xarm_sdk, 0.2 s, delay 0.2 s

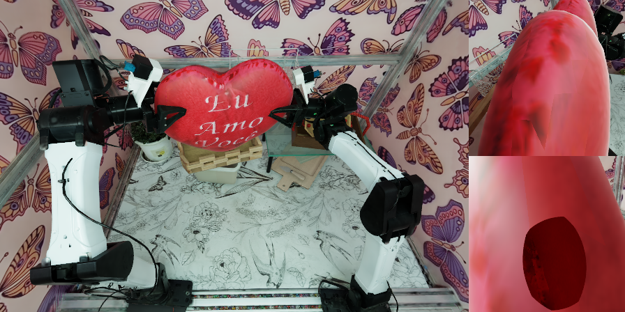R 416 -14 431, -10 99 12, 99 10 -5, 66. L 334 215 497, 56 -80 -21, -82 -53 -21, 64. Camera -76 55 800, 63 4 -77, 5 -100 -1
right.set_servo_cartesian([416.1, -14.4, 430.7, -21.0, -82.3, -63.3])
right.set_gripper_position(616)
left.set_servo_cartesian([334.5, 214.7, 496.7, -135.3, -73.0, -100.7])
left.set_gripper_position(599)

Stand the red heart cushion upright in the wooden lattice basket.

right.set_servo_cartesian([448.8, -3.5, 428.1, 4.4, -79.8, -90.1])
right.set_gripper_position(238)
left.set_servo_cartesian([361.2, 224.4, 501.7, -123.3, -71.3, -112.5])
left.set_gripper_position(227)
